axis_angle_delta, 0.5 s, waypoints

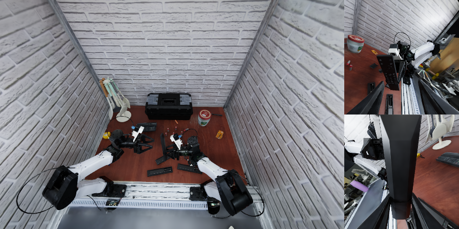R 201 -48 190, 5 99 -14, 83 -12 -54, 40. L 210 34 267, 0 -100 -1, -86 0 51, 70. Camera -112 -102 932, 63 2 -77, 3 -100 -1

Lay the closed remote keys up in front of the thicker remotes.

right position: -0.8 2.5 4.5; rotation: 0.97 -0.22 -0.07 14.2; gripper: 3.0
left position: 0.0 0.0 0.0; gripper: 7.0
